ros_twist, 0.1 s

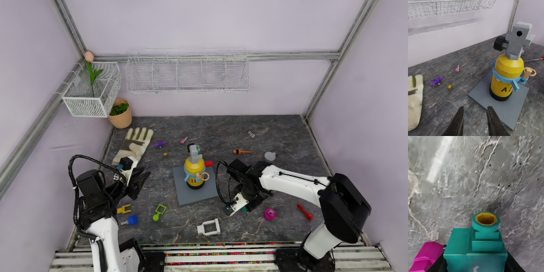R 200 -111 60, -1 0 -100, 83 55 -1, 53. L 256 273 229, 76 -58 -30, -61 -79 -1, 25. Camera -110 67 878, 63 -2 -77, -2 -100 0

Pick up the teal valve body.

right_twist: {linear: {x: 0.068, y: -0.043, z: 0.041}, angular: {x: -0.18, y: -0.10, z: -0.38}}
right_gripper: {position: 0.012}
left_twist: {linear: {x: 0.000, y: 0.000, z: 0.000}, angular: {x: 0.00, y: 0.00, z: 0.00}}
left_gripper: {position: 0.025}
